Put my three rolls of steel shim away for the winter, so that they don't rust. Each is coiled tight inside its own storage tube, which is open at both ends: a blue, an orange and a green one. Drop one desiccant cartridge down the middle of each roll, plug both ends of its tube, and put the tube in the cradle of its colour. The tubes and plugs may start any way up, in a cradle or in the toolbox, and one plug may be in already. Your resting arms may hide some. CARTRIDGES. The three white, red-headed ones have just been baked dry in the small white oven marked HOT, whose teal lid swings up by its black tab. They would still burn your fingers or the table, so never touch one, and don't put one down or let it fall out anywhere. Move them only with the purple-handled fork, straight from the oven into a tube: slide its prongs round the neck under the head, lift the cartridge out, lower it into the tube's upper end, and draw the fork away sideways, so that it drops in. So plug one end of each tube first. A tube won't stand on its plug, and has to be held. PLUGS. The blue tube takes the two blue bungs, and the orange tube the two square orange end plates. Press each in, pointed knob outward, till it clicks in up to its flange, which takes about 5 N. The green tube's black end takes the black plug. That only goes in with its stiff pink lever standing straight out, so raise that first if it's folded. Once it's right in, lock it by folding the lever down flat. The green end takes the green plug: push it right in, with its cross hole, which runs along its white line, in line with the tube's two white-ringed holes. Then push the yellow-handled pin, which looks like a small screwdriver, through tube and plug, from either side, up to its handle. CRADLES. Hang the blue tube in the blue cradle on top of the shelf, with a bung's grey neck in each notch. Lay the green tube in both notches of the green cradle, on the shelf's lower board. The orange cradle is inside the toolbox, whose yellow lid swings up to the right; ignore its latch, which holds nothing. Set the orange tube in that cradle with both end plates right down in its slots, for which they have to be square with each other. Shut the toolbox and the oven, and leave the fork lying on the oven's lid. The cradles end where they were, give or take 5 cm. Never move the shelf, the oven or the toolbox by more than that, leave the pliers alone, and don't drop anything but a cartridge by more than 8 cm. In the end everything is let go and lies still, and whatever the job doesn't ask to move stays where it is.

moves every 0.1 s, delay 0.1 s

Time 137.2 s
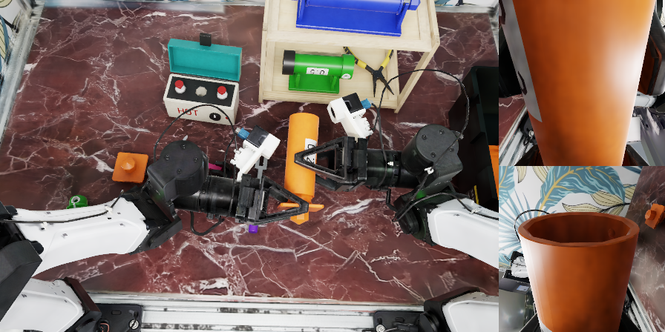C567 R519654315400498508500598521046 L522658297599507485503403477062

R497497507
R497496507 L500498499
R498496505 L501498499
R499496504 L501497500
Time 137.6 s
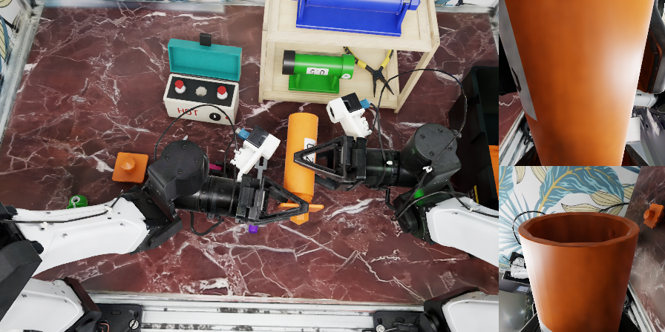C567 R518654316400499508500598520046 L522659297599507485503403477062

R499496503 L501495500
R499496503 L501493500
R499497502 L500494500
R500497501 L499495499
R500497500 L498496499
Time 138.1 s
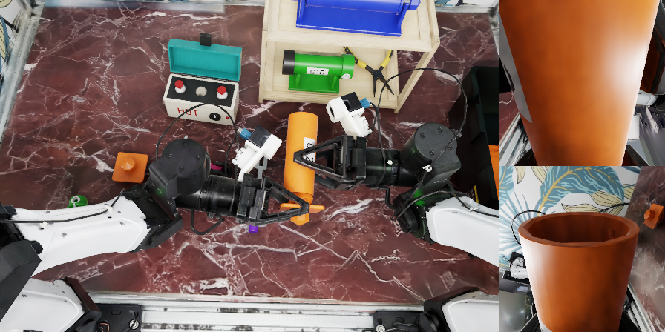C567 R518654316400499508500598520046 L523658297598507483504403478062

R500497499 L498497499
R500497499 L498499499
R500497499 L499500499
R500497500 L499501500
R500497500 L500501501
R499497501 L501502502
R499497502 L502502503
R499497503 L502501504
R498497504 L503499505
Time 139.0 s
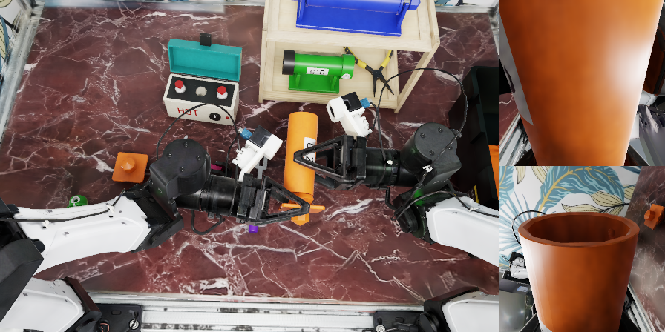C567 R518654316400499508500598520046 L523659297598507483503403478062

R498497504 L502497504
R498497505 L502496504
R498499503 L501496503
R499500503 L500497502
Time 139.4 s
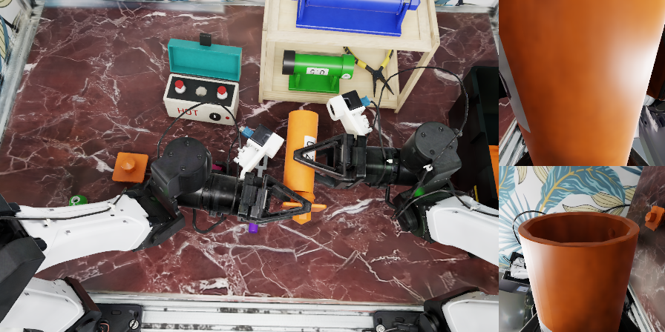C567 R518653316400498508500598521046 L523658297598506483502403477062

R499500502 L499497501
R499501501 L497497500
R500500500 L498499500
L498501500
